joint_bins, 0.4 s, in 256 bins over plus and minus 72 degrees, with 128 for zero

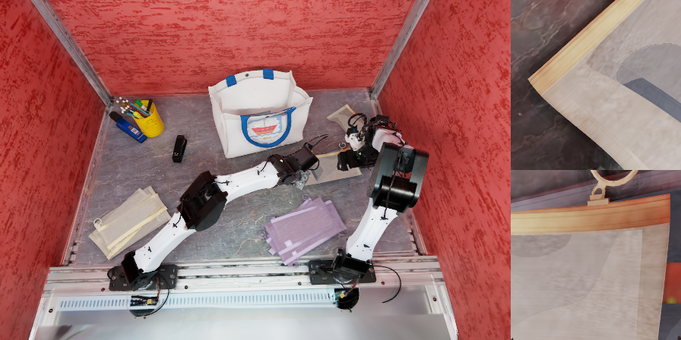R joints -19 114 74 -44 -12 -28, 372 -404 26, 16 13 -98, 17 -98 -10, 91. L joints -59 147 124 -37 -11 -21, 340 -199 25, 41 -30 -86, -57 -82 2, 2. Camera -115 -40 934, 47 -1 -88, -3 -100 -1

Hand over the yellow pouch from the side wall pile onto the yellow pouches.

128 128 128 128 128 128 245 128 128 127 129 128 128 7
